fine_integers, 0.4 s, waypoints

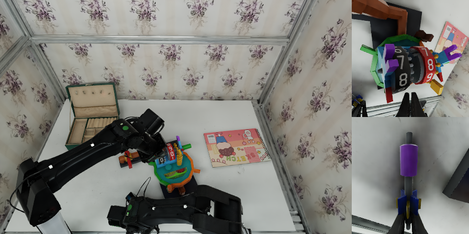R 102 3 23, 28 -16 -95, 67 -67 32, 8. L 287 -22 182, 22 -41 -88, 40 -79 47, 2. Camera -113 -62 867, 65 -1 -76, 0 -100 2
10170,262,2285,26335,11207,2899,821,28664,-2212,18171,25902,6230,1683,162

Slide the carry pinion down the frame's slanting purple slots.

10170,261,2279,26327,11207,2891,0,28778,-1918,17326,25932,6208,1507,188
